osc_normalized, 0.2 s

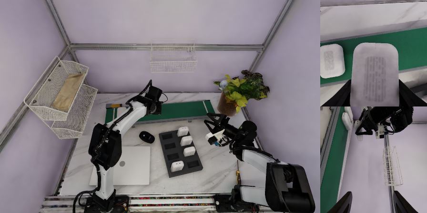R 340 -189 232, 63 78 0, -1 1 100, 61. L 461 97 164, 57 -5 -82, -7 -100 1, 60. Camera -119 70 887, 64 -2 -77, -2 -100 1

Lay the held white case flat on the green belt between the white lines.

[-0.003, 0.005, -0.002, -0.001, 0.003, -0.004, -0.28, 0.125, 0.036, -0.154, -0.016, -0.012, 0.111, 0.04]
